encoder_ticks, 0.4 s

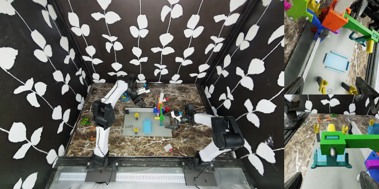R joints 6 94 41 -18 -74 -72, 258 -118 120, 1 97 -25, 100 0 3, 87. L joints -21 122 118 -82 38 41, 359 57 194, -16 -61 -78, -86 -30 41, 79. Camera -124 59 883, 63 0 -77, 1 -100 1
2115,3121,2511,1839,1203,1226,87,1810,3436,3391,1120,2484,2517,79

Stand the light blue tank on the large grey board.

2115,3121,2511,1839,1203,1226,88,1844,3478,3451,1123,2362,2396,80
